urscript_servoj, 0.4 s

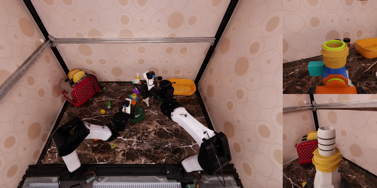R joints 31 81 64 14 -22 4, 387 -46 353, 67 74 -4, 74 -67 -9, 31. L joints -50 103 42 61 -28 1, 367 -2 185, 93 -37 -1, -37 -93 -1, 45. Camera -131 -52 878, 64 -1 -77, -1 -100 1
servoj([0.5496, 1.4116, 1.1243, 0.2390, -0.3808, 0.0619]) # right
rq_move(166) # right
servoj([-0.8731, 1.8038, 0.7295, 1.0635, -0.4844, 0.0177]) # left
rq_move(125) # left

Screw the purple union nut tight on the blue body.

servoj([0.5964, 1.4941, 1.0807, 0.4277, -0.3486, -0.0116]) # right
rq_move(196) # right
rq_move(158) # left
